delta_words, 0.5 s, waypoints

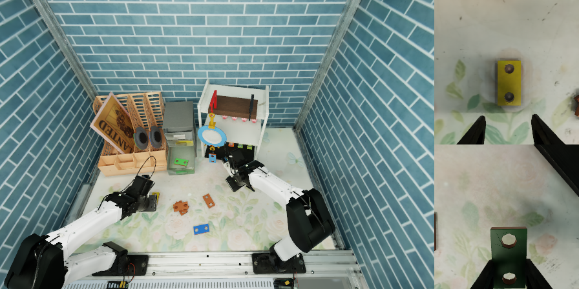R 89 803 442, -10 93 36, 83 -13 55, 34. L -296 841 357, 0 91 42, 100 -1 2, 51. Camera 894, 0 77 64, 100 -1 0

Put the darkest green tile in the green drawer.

R left 207 up 53 away 9 tipaway 6 ccw 31 tipright 6 close 6 L left 1 tipaway 0 open 1
